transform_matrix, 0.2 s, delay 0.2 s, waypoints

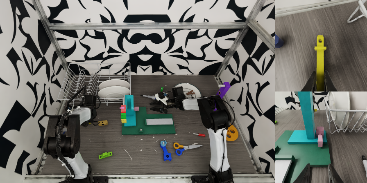R 419 -32 62, -1 96 -26, 100 1 0, 31. L 348 398 33, 30 52 -80, 93 -33 14, 12. Camera -125 73 887, 63 -2 -78, -1 -100 1
right matrix: -0.004 1.000 -0.010 0.419 0.263 0.011 0.965 -0.032 0.965 0.001 -0.263 0.062; gripper: 0.031
left matrix: 0.191 0.935 0.300 0.348 0.791 -0.328 0.517 0.398 0.581 0.138 -0.802 0.033; gripper: 0.012

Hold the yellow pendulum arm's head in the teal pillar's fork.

right matrix: -0.005 1.000 0.000 0.419 0.260 0.002 0.965 -0.032 0.965 0.005 -0.260 0.063; gripper: 0.032
left matrix: 0.198 0.937 0.288 0.344 0.783 -0.328 0.528 0.398 0.590 0.121 -0.799 0.032; gripper: 0.000
